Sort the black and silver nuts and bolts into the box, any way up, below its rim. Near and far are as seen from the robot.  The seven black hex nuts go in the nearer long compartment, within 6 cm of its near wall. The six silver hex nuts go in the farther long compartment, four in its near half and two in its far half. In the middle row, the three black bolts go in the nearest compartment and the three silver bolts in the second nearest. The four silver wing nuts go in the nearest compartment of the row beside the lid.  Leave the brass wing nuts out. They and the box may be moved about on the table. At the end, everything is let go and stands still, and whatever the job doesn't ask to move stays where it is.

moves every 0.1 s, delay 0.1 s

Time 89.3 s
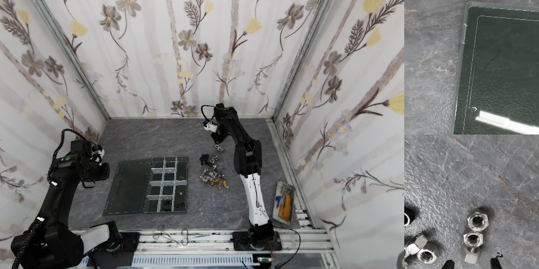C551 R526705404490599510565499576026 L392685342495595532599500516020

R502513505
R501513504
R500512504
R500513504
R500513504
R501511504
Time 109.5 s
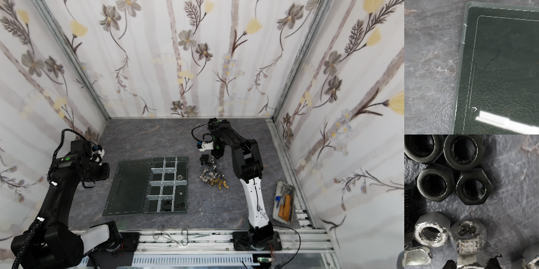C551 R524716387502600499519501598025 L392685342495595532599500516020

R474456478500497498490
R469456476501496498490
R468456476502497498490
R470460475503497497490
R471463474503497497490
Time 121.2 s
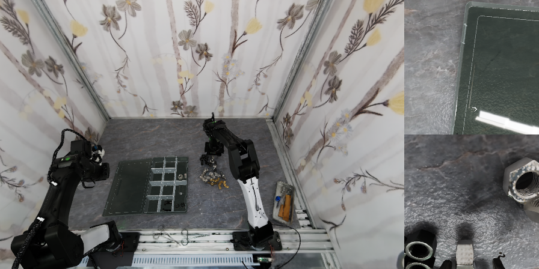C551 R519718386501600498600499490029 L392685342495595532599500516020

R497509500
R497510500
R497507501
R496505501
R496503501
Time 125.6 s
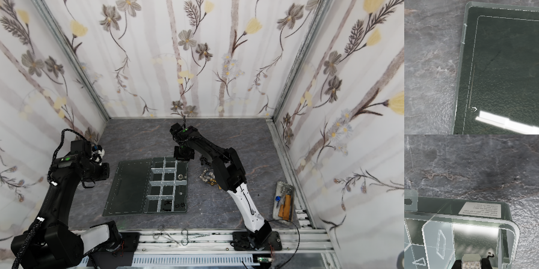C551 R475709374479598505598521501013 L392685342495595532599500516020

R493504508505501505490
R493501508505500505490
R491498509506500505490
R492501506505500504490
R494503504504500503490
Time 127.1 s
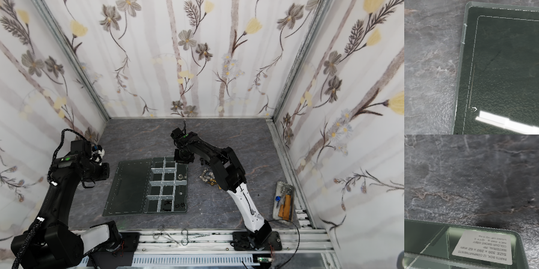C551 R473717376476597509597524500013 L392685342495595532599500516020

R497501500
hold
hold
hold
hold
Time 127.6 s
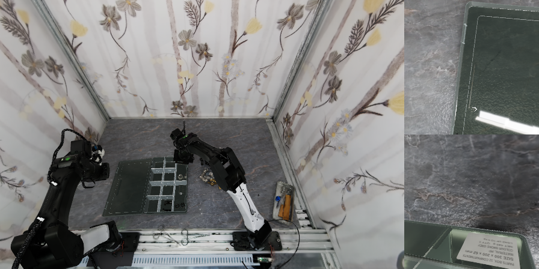C551 R472718376475596510597525501013 L392685342495595532599500516020

hold
R501500500500500500514
R501500500500500500505
hold
hold
hold
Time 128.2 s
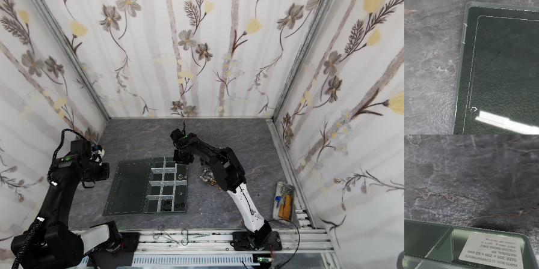C551 R472718375475596509597525500017 L392685342495595532599500516020

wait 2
R503487500
R505475500
R506461500
R504447502
R504441502503497501500
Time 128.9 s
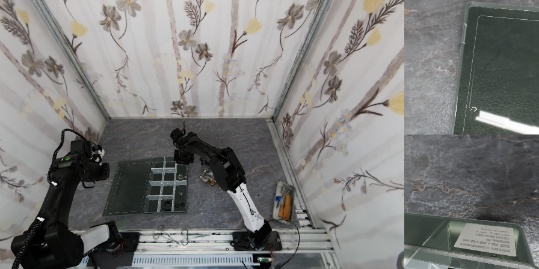C551 R473714375476597507597524500017 L392685342495595532599500516020

R508442501503496500500
R521451499503489497500
R531458499504483494500
R538468500505477493500
R539472501506474492500
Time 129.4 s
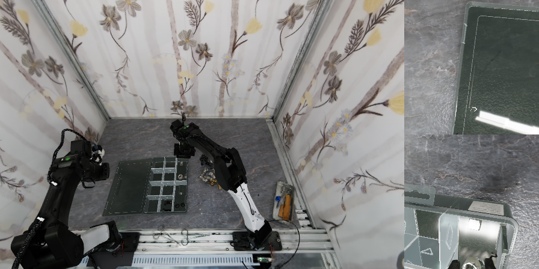C551 R478703375479598505597520512017 L392685342495595532599500516020

R536476502506472493500
R534479500506471492500
R533483500505470492500
R533485499505470492500
R533487499505470492500
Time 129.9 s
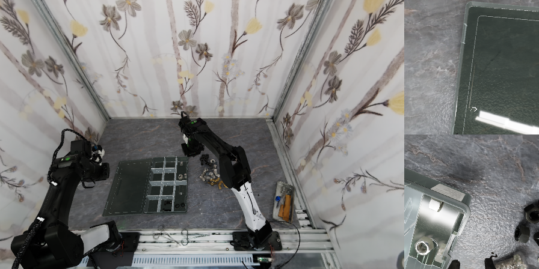C551 R488701376486599502591512541017 L392685342495595532599500516020

R533489499504470493500
R533490500504470493500
R533491500503470493500
R532493500503471494500
R528493501502473495500
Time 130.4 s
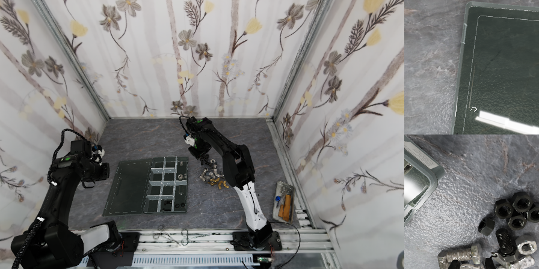C551 R499704376494600499572505569017 L392685342495595532599500516020

R524492501502477496500
R518492502503481497500
R515494500502485498500
R512494500502488498500
R510492502503490499500
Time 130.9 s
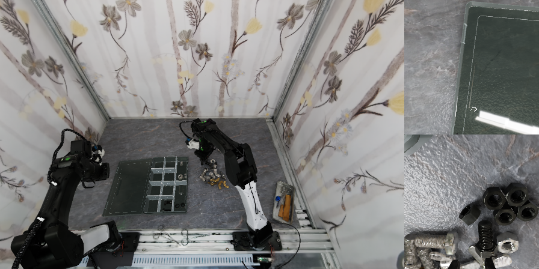C551 R506708375500600496553503585017 L392685342495595532599500516020

R509492503503492500500
R510492503503492500500
R510492503503493500500
R508489503503495500500
R506486502503496500500
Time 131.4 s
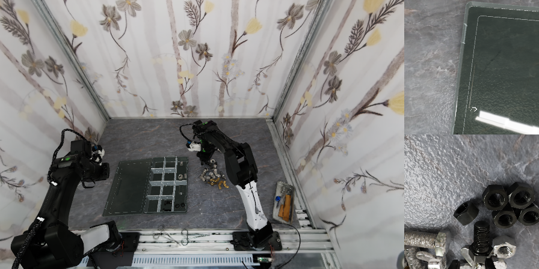C551 R508710376502600496546503589017 L392685342495595532599500516020

R504484502503498501500
R504484502503499501500
R503485502503499501500
R503484502503499501500
R503486502503499501500
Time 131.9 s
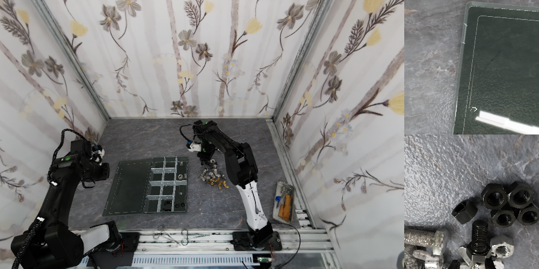C551 R509709376502600497544502590017 L392685342495595532599500516020

R503490501
R502495499
R501500498
R501503498
R500503498
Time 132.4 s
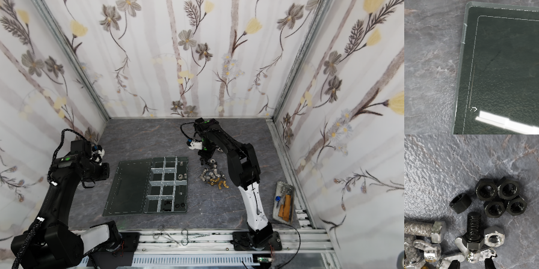C551 R510706377501600500544500590017 L392685342495595532599500516020

R500503499
R500503499
R500503499
R500503499
R500502499
R500502499
R500502499
R501512500499501500511
R501519500499502500511
R501521502500503500506
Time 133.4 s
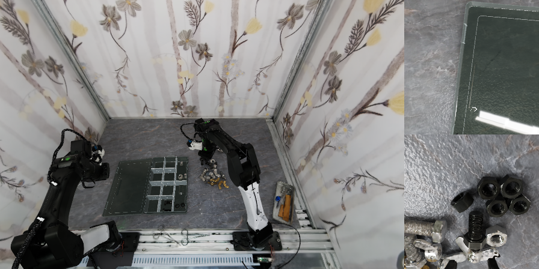C551 R510708375502600498544501590028 L392685342495595532599500516020

R499519505501503501500
R498517508502503501500
R499516508502503501500
R499515507502503501500
R500516506501503500500
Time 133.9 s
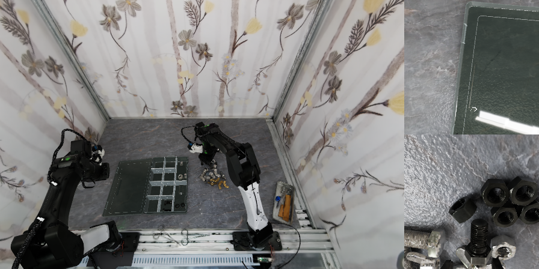C551 R511713375501600498545501589028 L392685342495595532599500516020

R499515506501503500500
R499513506
R499515505
R500516504
R500515503
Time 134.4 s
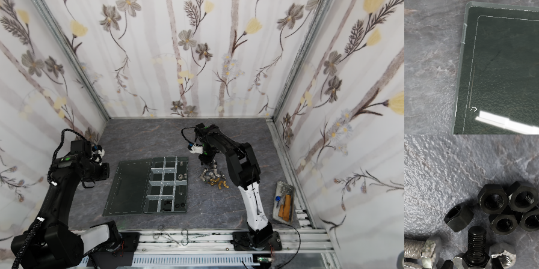C551 R510715376501600499545500589028 L392685342495595532599500516020

R500513503
R500511503
R500510503
R500510503
R500511503
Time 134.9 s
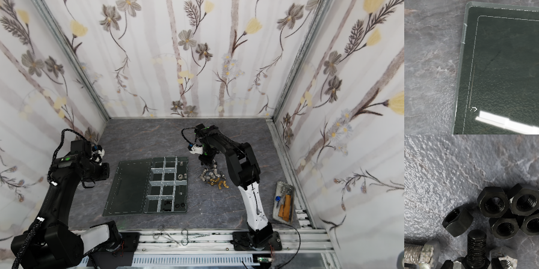C551 R510716376501600500546500589028 L392685342495595532599500516020

R500509502
R501505502
R500501501
hold
hold
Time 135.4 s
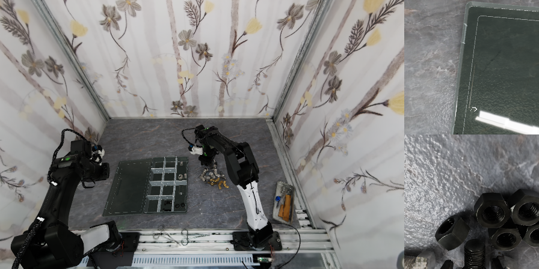C551 R510719376501600499547500588028 L392685342495595532599500516020

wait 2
R500502500
R500505500
R500505500
R500507500
R500508500
R500508500
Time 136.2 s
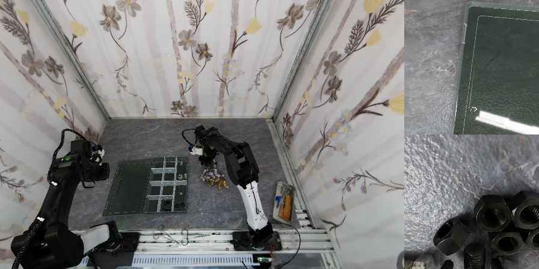C551 R510720376501600499547500588028 L392685342495595532599500516020

R500506501
R499504501
R499503501
R500502500
R500502500
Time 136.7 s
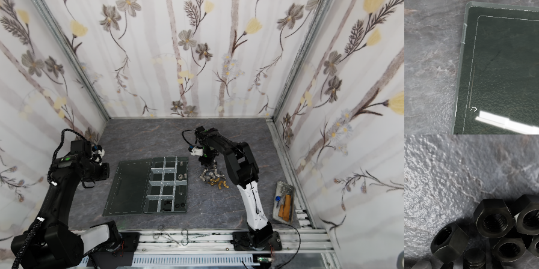C551 R510721376501600499547500588028 L392685342495595532599500516020

hold
hold
hold
hold
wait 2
R500499500500500500472
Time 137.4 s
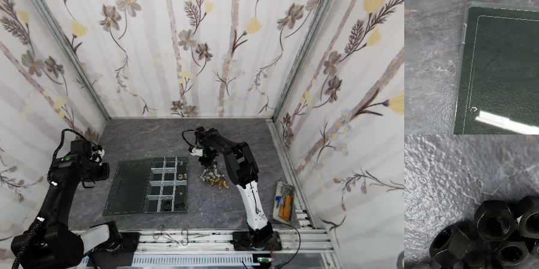C551 R511722376501600499547500588028 L392685342495595532599500516020

R500500500500500500472
R500500500500500500484
R500499500500500500485
R500499500500500500485
hold
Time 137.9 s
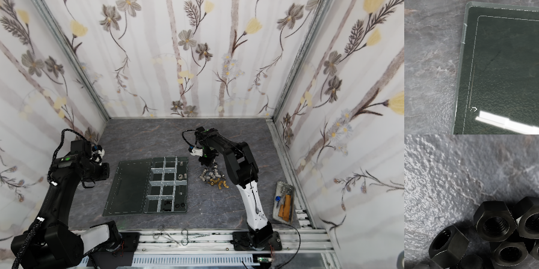C551 R511722376501600499547500588016 L392685342495595532599500516020

hold
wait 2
R499487499
R499476499
R494464494
R488456490501498501490
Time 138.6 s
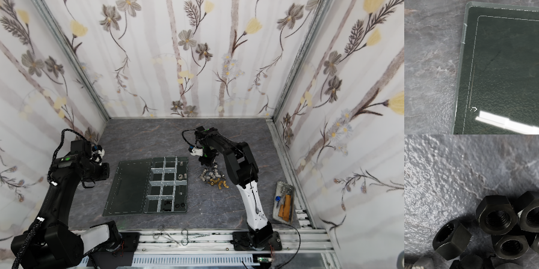C551 R511719376502600498547501588016 L392685342495595532599500516020

R482456480501497501490
R476455473502496501490
R471455468503496502490
R469457468504496503490
R470462469504497503490
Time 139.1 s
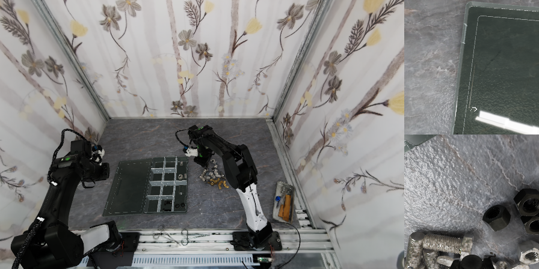C551 R502710367504600496542502591015 L392685342495595532599500516020

R472466468503497502490
R472471467502497502490
R471472466502496502490
R470473467503496503490
R470472467504496504490
